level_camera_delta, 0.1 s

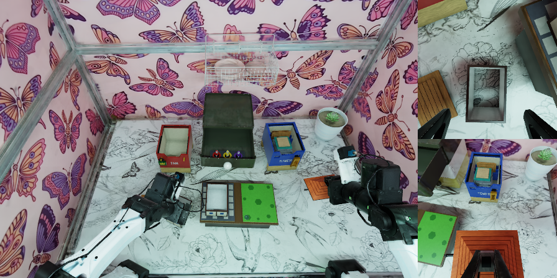R 348 632 361, -11 67 74, 99 0 15, 16. L -127 804 358, 19 88 43, 92 0 -40, 84. Camera 906, -1 77 64, 100 1 0

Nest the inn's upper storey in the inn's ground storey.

R500500500500500500494 L502496505504502499501
